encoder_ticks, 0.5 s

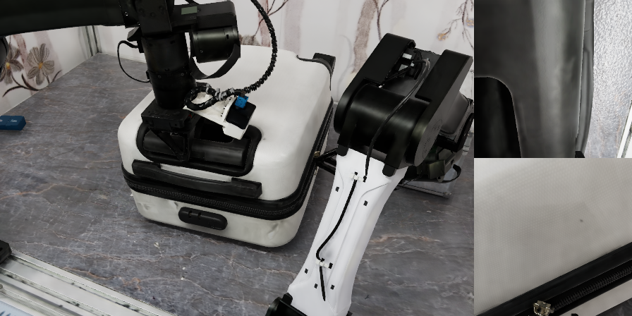R joints -17 117 77 -67 -67 -91, 358 -246 126, 15 91 -38, 93 -26 -27, 25. L joints -61 119 124 -89 2 24, 201 -56 203, 4 -10 -99, -100 -8 -3, 28. Camera -301 -367 642, 72 32 -62, 41 -91 0
1860,3374,2924,1289,1286,1017,25,1359,3399,3459,1036,2074,2325,28

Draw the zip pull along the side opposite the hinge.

1879,3357,2890,1545,1256,1245,26,1359,3399,3459,1036,2074,2325,16
